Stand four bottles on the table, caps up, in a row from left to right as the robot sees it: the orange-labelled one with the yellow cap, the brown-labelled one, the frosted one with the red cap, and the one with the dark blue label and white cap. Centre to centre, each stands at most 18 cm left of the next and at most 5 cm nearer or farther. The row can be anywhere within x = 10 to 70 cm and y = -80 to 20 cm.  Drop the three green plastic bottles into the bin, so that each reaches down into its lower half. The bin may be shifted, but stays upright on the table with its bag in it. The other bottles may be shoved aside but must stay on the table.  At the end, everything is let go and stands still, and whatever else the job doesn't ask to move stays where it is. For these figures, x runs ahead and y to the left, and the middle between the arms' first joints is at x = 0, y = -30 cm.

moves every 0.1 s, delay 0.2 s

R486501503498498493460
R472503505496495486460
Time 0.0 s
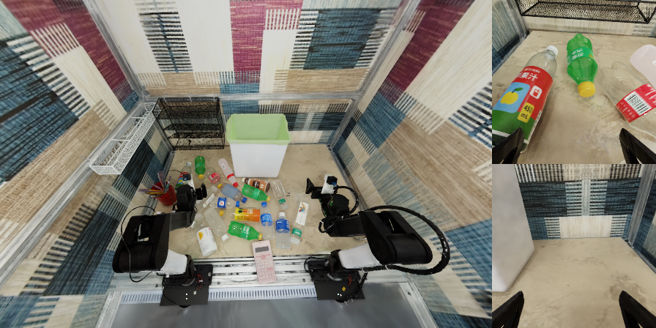C552 R588666357497508600600504502094 L426682359488543589599499514093

R461503508494494479460
R461499510495494476460
R464499511495496474460
R466502510494497474475
R466504509493497473493
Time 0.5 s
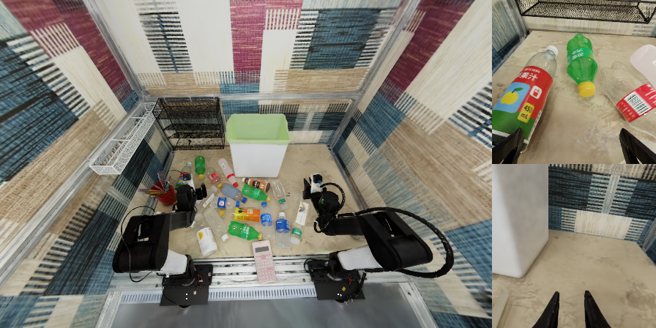C552 R574668358489515598598486513016 L426682359488543589599499514093

R466505509493497473500
R467505508493497472500
R466507508493497472500
R466510508492496472500
R466512507491496471500
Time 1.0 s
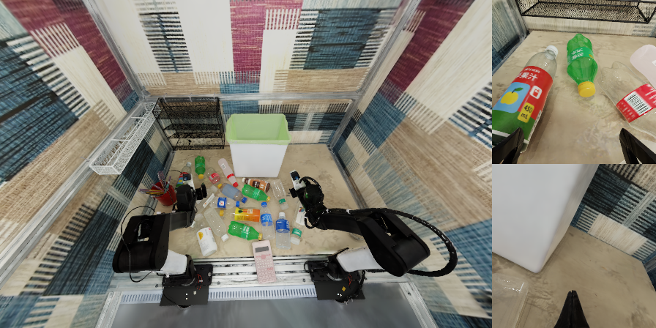C552 R557668362485525596588458524000 L426682359488543589599499514093

R466511507492496471500
R466510507492496471500
R466511506492496471500
R467511506493495471500
R467511506493495471500
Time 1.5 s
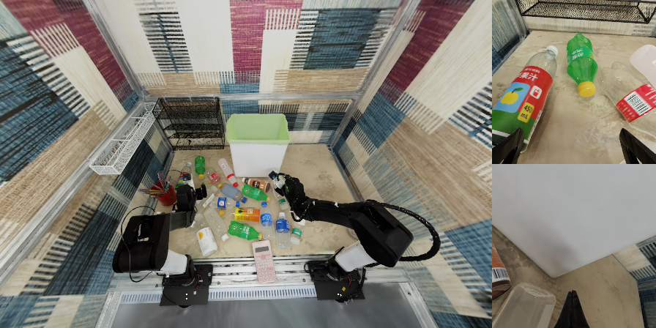C552 R541670365486537592567435537000 L426682359488543589599499514093

R468512506493495471500
R469512506494495471500
R470513506494494471500
R473515507494494471500
R475517509494493471500
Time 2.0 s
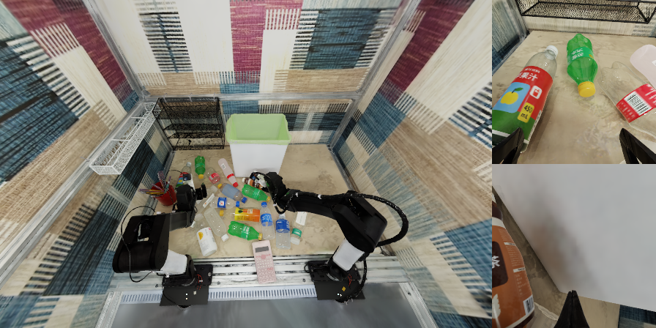C552 R525673368490547588539421547000 L426682359488543589599499514093

R479519512495493471500
R482521515496492471500
R490516517497494478500
R496510519498497485500
R501503521500499492500
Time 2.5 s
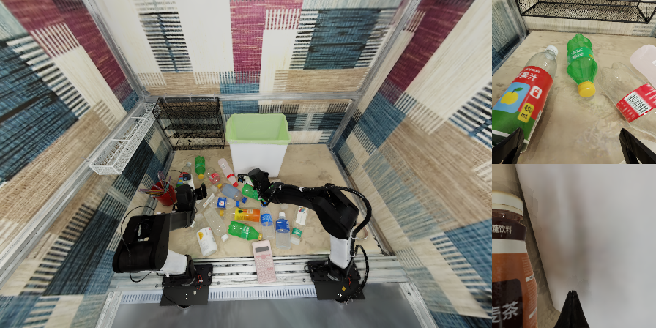C552 R515679374497554584508416554000 L426682359488543589599499514093

R502499524501500495500
R503500526500501497500
R501502526
R499503525
R499503526
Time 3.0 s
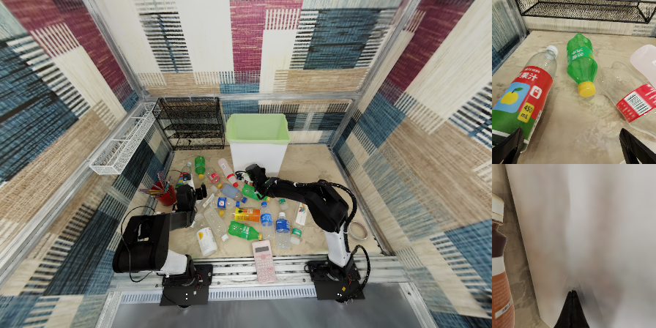C552 R514680381501555584500416555000 L426682359488543589599499514093

R500503526
R500503527
R500503527
R500503527
R500493509500499499540
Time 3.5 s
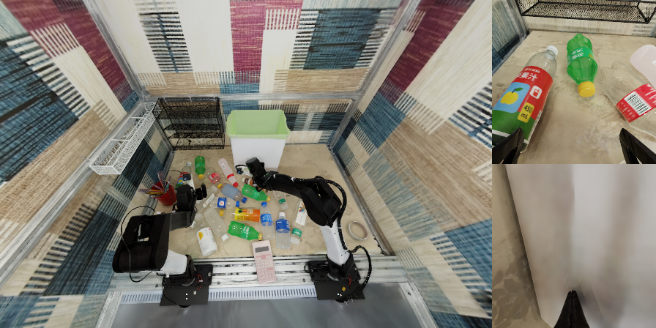C552 R514680390501555583499417555000 L426682359488543589599499514093

R500483492500499499540
R500475477498500501535
R502466470497501504511
R502464462494503509505
R503470457490504513500
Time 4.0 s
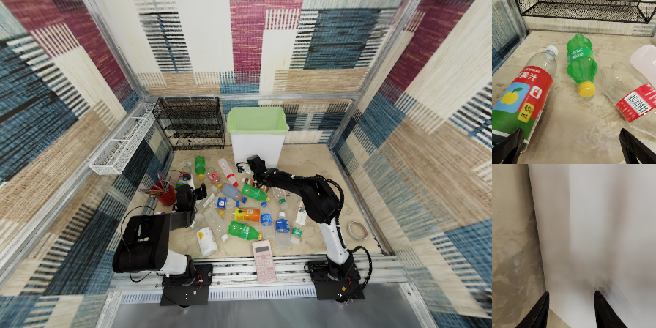C552 R515679391502558582497418558047 L426682359488543589599499514093

R507485453486504514500
R509497450483504514500
R509504448482504513500
R507505448482504513500
R506503448483505514500
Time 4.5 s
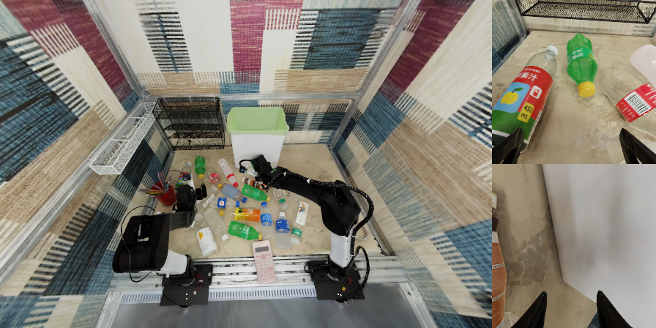C552 R518670377497567575511426566049 L426682359488543589599499514093

R507502449483505514500
R508502449483505514500
R508502449483505514500
R504501462487504511500
R502501465488503510500
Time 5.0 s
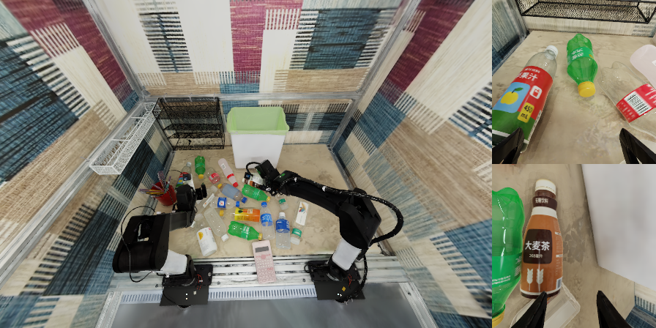C552 R522672359490579560525443578049 L426682359488543589599499514093

R501502467489503509500
R504503465488503508500
R502500473491502506500
R501498477493502506500
R501499479493501506500
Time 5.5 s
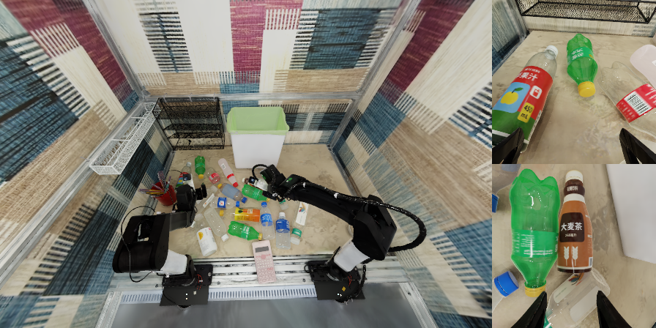C552 R525673348485585550534457584049 L426682359488543589599499514093

R502500478493501505500
R501499480494501505500
R501499482495501504500
R501499483495501504500
R500499483495501504500
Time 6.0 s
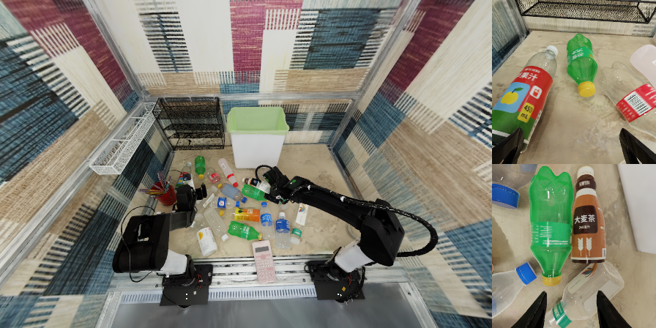C552 R526673343481587545538464585049 L426682359488543589599499514093

R500499483495501504500
R500498486496500503500
R499498488497500502500
R499498491
R499498492
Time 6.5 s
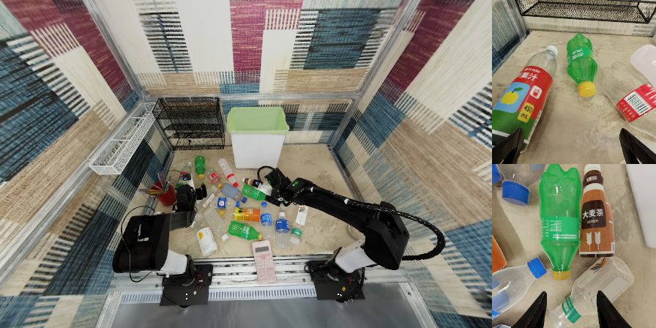C552 R527673340479588543540468586049 L426682359488543589599499514093

R499498492
R499498492
R500498493
R500499496
R501500498
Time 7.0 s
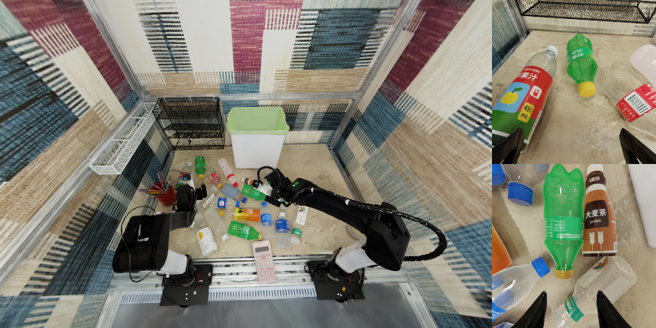C552 R526673339479588542540469586049 L426682359488543589599499514093

hold
hold
hold
hold
R498512502500499500463
R497524505500498500463
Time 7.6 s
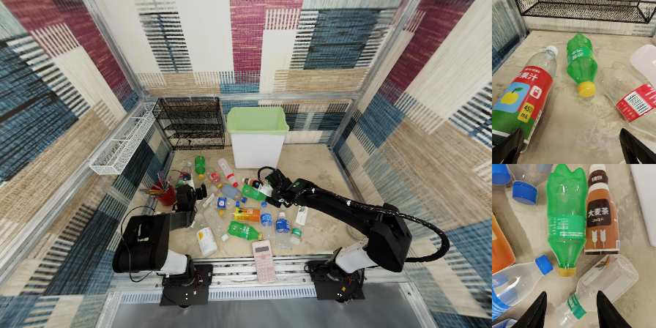C552 R526673338478589541540470586049 L426682359488543589599499514093

R497529507500498500481
R497529511
R497525513
R497521513
R498517513
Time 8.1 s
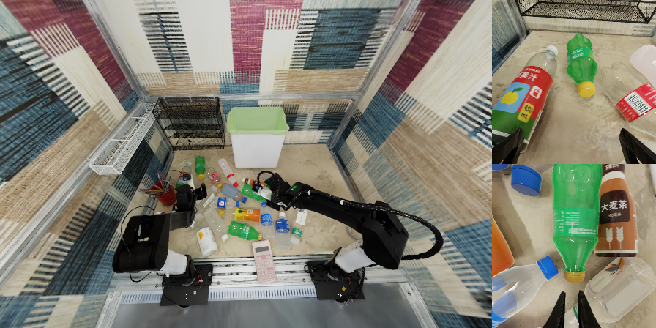C552 R526680337478590539539471588013 L426682359488543589599499514093

R499516512
R500514510
R500513509
R500511508501499500537
R500509508501499500537
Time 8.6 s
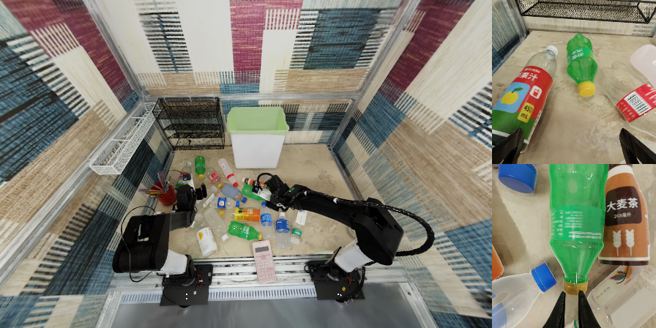C552 R526685338477589540539471587013 L426682359488543589599499514093

R500508507500499499519
R500507507
R500507506
R500506506
R500506507
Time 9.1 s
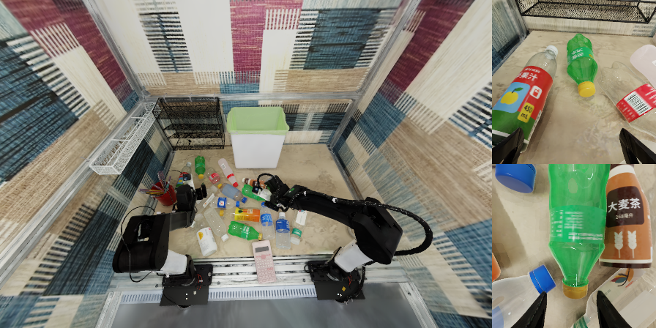C552 R526686339477589540538471588049 L426682359488543589599499514093

R499505506
R499508506
R499510506
R500513505
R502514502
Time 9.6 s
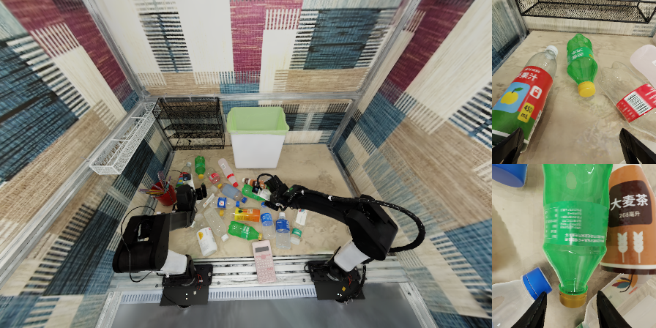C552 R526689341477589540538471588049 L426682359488543589599499514093

R502514500
R504517498
R504520497
R505522495497500497500
R506521493496499497500
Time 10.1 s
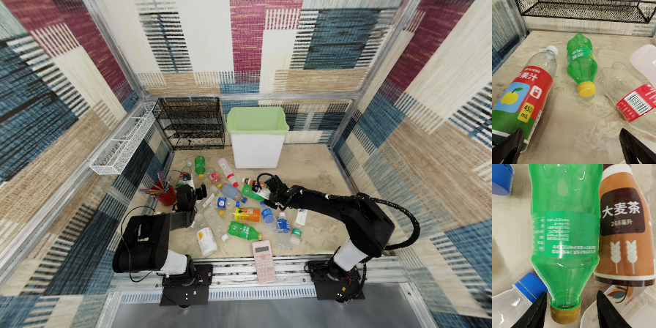C552 R525690344475587543539469586049 L426682359488543589599499514093

R507518491496499497500
R507516490495499496500
R504510493497499497500
R503505496
R502504496
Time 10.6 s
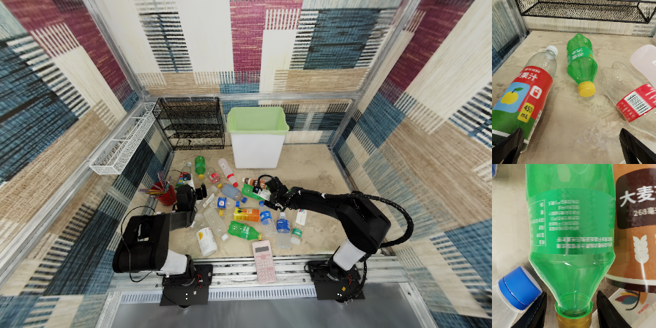C552 R527694344476588542539469587049 L426682359488543589599499514093

R502504496
R502504496
R502503497
R501503497
R501501498
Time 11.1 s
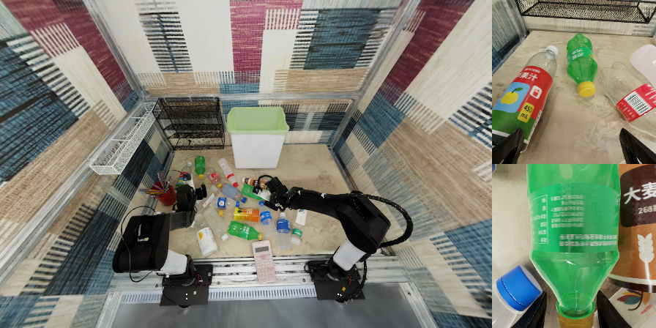C552 R527695343477588541538470587049 L426682359488543589599499514093

hold
hold
hold
hold
R499500500500500500460
R499500500500500500460
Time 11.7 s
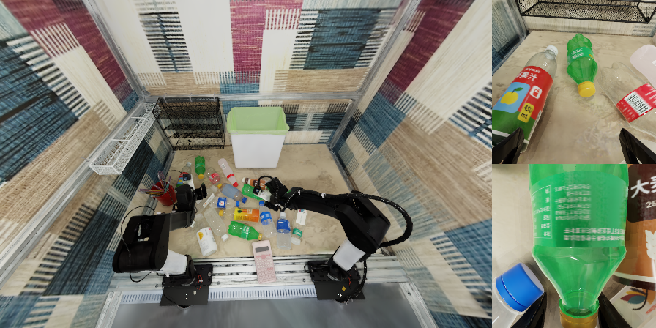C552 R528696343477589540538470587049 L426682359488543589599499514093

R499500500500500500470
R499499501500500501472
R499499501500500501472
R499499501500500501472
R498485497 L504496506496500498463
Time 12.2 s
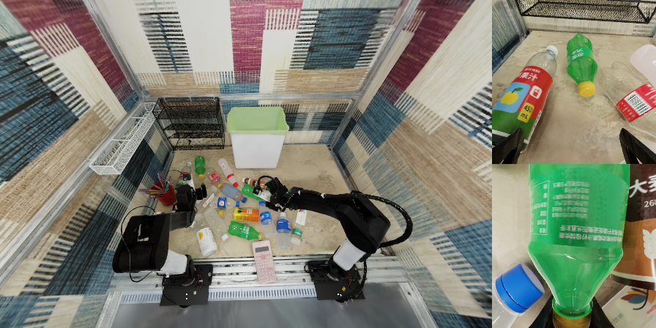C552 R528696342478589540538470588029 L426682359488543589599499514093

R496470494 L509493511493499497463
R495456491 L512488517491498496480
R494456494 L511488513493498496500
R494449497503502503490 L507492510490498496500
R496449495503502502490 L505495509487497495500
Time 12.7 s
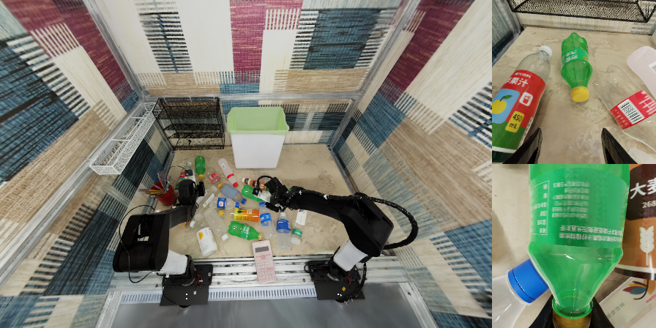C552 R527691340478590537536472589029 L429680363489548587599497514057

R497446493502503501490 L507492513486497494500
R498454496502503501490 L507494509489498495500
R501452504504506505490 L504504505486498495500
R504452510504508507490 L503511503482499494500
R503445514505510510490 L503507509482499493500
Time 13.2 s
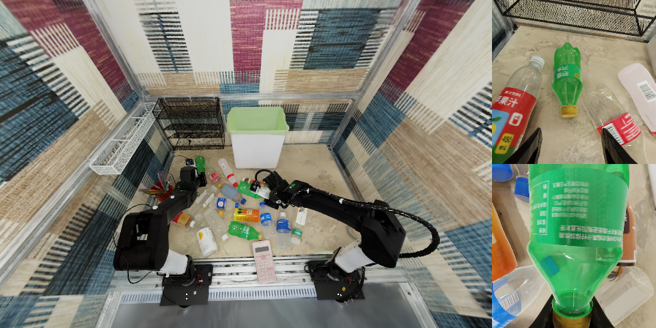C552 R524677337476590537536472589029 L431674370491557582598493516057

R501450515506509510490 L503503506486500494500
R502449518507509511490 L501504503486500493500
R504450520506510511490 L499507502484500493500
R503445524506510513490 L496505506483500492500
R502451521506508512490 L497504504487500493500
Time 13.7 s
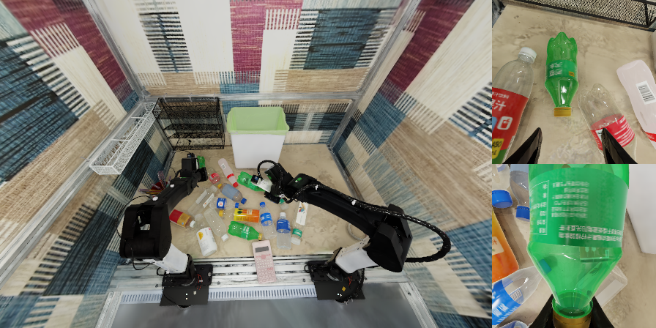C552 R523664340473587542543472586029 L432674374495570572598489517057

R502452521506508512490 L497504501486500493500
R503453521506508512490 L496505500485500492500
R502446525507509514490 L494504504484500491500
R502454522507507512490 L495504500487500493500
R502457523506507512490 L494505497486501493500
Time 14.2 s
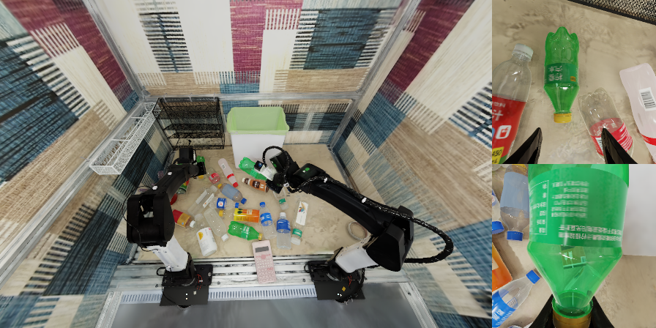C552 R524651348468581549554473580029 L430673379501579561597484519057

R502459524506507512490 L493506495484501492500
R502453530507509514490 L489503499484501491500
R502460525506507512490 L491504496487501492500
R502461526507507512490 L497506490489502495500
R502461529507507513490 L503507488492502496500
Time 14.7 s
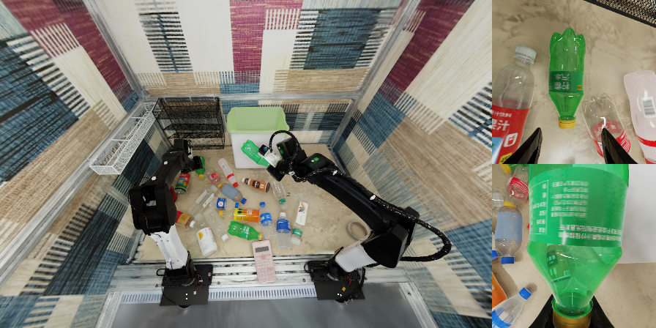C552 R524637356462573557563475574029 L426672383507586550595479523057

R503457536508509514490 L504505492495502498500
R504453540509510516490 L503503496497502498500
R504453542510510516490 L502503498497502499500
R504453542511509517490 L501502499
R504455544512509517490
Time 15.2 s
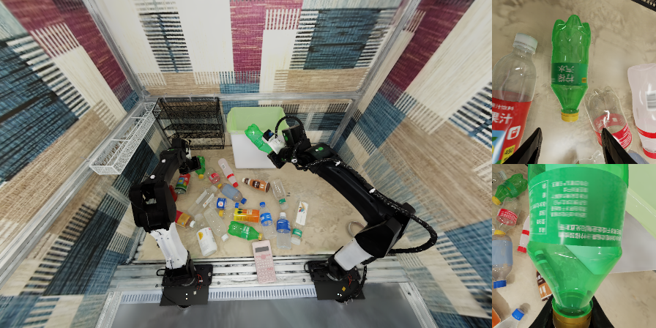C552 R525628367460566563572480567029 L426674380510589544594477524057

R505456545512509517490
R505457547513508517490
R506457549513508517490
R507461550513508517490
R508464550513508517490
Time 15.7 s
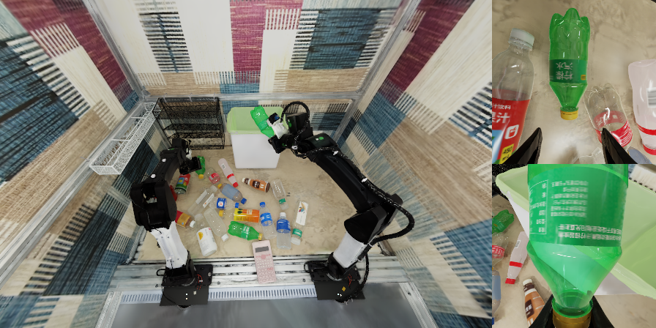C552 R527619383458555572581486557029 L426674380512590542595477523057

R507469547512507516490
R507472542512506514490
R506472536512505513490
R505472524511504510490
R505471521510503509490
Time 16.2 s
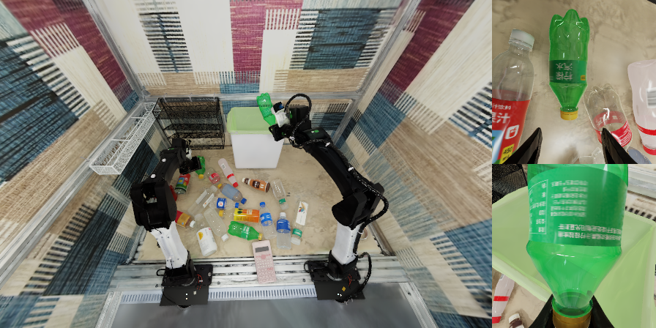C552 R529617400458545579587494550029 L426674380512590542595477523057

R505471519510503509490
R505473520510503509490
R507477518509503508490
R506479517509503507490
R506477516509503506490
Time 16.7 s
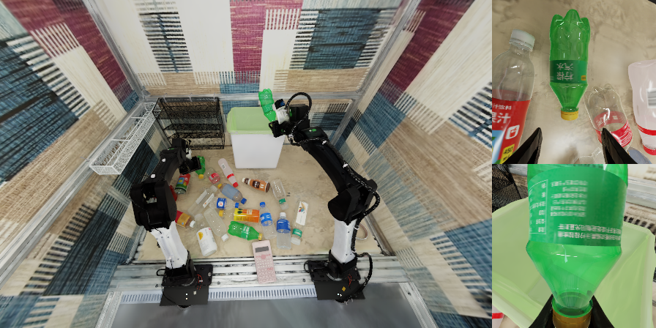C552 R529617406457540581588497547029 L426674380511590542595477523057

R506475516509503506490
R506475516509503507490
R507476513509503506490
R506476510508502505490
R506476508508502505490
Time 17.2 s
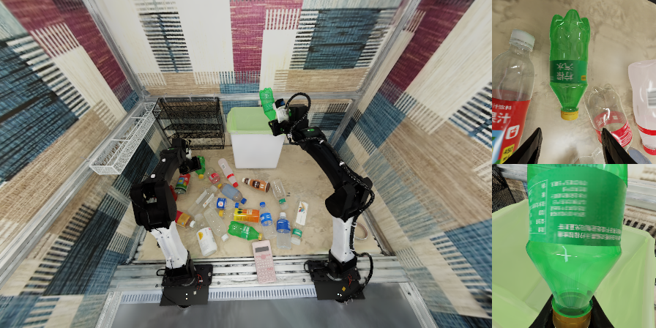C552 R529618409458537583589499546029 L426674380511590542595477523057

R505477507507502505490
R506478507507502504490
R506478507507502504490
R505480506506501504490
R503486504504501503490
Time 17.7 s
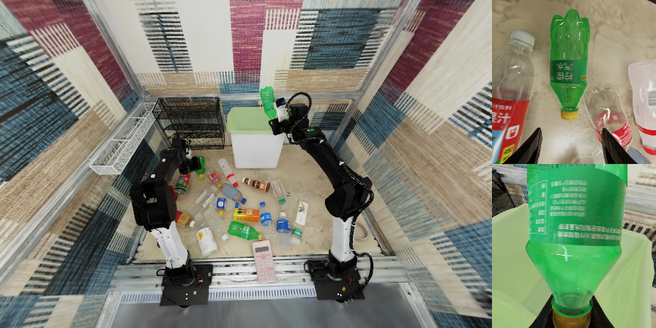C552 R530616411458535584589499545029 L426674380511590542595477523057

R501493502
hold
R499503500
R499504500
R499502499
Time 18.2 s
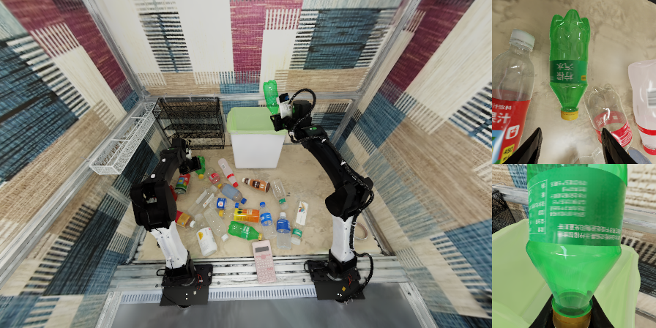C552 R531611412458529586590500544029 L426674380511590542595477523057

hold
hold
hold
R501501499500500499540 L502513499
R501501499500500499540 L504526498501499500500
R501501499500500499537 L507539497
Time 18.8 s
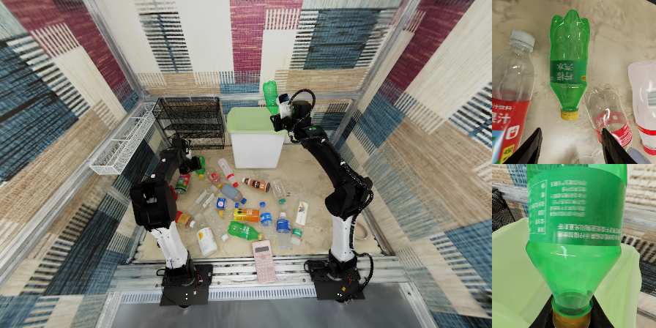C552 R531612412458530586590500544032 L426674380511590543595477523057

R501501499500500499507 L509545495
L508539500
L509535503
R495499490498500499500 L509528503
R490498482496500498500 L508522501
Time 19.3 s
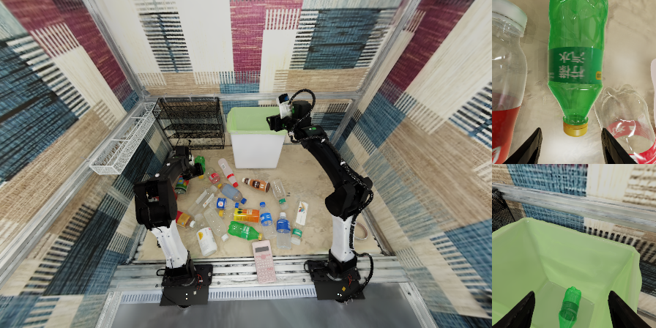C552 R531612412458530586590500544072 L426687379511590543594476524057

R489497477495500498500 L507517500
R489494478496500498500 L506513498
R492490478497501499500 L506512496
R496488480 L507512494
R498488481498502499500 L507512493
